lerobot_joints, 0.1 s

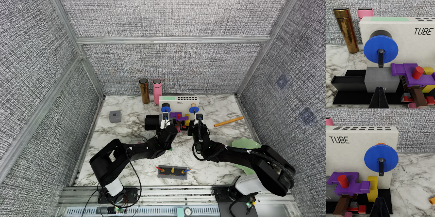R joints 43 84 34 29 42 14, 359 -127 170, 97 -2 -25, -2 -100 0, 0. L joints -51 97 48 26 -48 -18, 366 49 169, 97 -2 -26, -2 -100 1, 0. Camera -118 64 887, 63 0 -78, -1 -100 -1
{"right_j1.pos": 42.8, "right_j2.pos": 84.2, "right_j3.pos": 34.5, "right_j4.pos": 29.4, "right_j5.pos": 41.9, "right_j6.pos": 14.3, "right_grip.pos": 0, "left_j1.pos": -51.0, "left_j2.pos": 96.7, "left_j3.pos": 47.8, "left_j4.pos": 26.0, "left_j5.pos": -47.9, "left_j6.pos": -17.8, "left_grip.pos": 0}

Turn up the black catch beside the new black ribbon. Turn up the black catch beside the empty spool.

{"right_j1.pos": 41.4, "right_j2.pos": 85.7, "right_j3.pos": 36.0, "right_j4.pos": 29.7, "right_j5.pos": 40.7, "right_j6.pos": 13.7, "right_grip.pos": 0, "left_j1.pos": -50.1, "left_j2.pos": 98.0, "left_j3.pos": 49.2, "left_j4.pos": 26.4, "left_j5.pos": -46.6, "left_j6.pos": -17.0, "left_grip.pos": 0}
